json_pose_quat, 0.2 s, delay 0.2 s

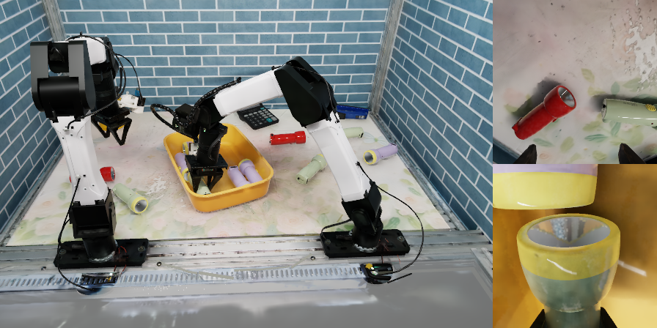R 203 85 36, -7 19 -98, 33 -92 -20, 36. L 302 325 145, 0 1 -100, -64 -77 -1, 62. Camera -596 13 664, 82 -5 -57, -6 -100 1
{"right": {"position": [0.203, 0.085, 0.036], "rotation": [0.099, -0.980, -0.172, 0.020], "gripper": 0.036}, "left": {"position": [0.302, 0.325, 0.145], "rotation": [0.003, -0.940, 0.341, 0.001], "gripper": 0.062}}

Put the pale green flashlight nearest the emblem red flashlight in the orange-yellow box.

{"right": {"position": [0.195, 0.089, 0.032], "rotation": [0.112, -0.978, -0.176, 0.029], "gripper": 0.000}}
